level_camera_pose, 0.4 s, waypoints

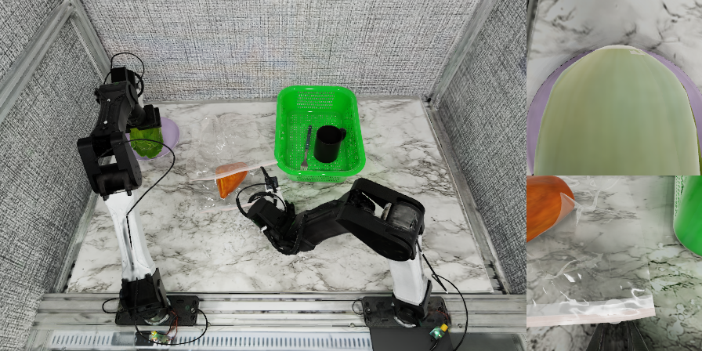R 3 850 474, -15 59 79, 98 0 19, 15. L -412 784 738, -8 92 38, 98 0 22, 76. Camera 863, -2 83 56, 100 3 0
R501712368485559579598500519015 L397696435492592538598500522076

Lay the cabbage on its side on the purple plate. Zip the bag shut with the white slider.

R501712368485559579598500519004 L396701436492592538598500522065
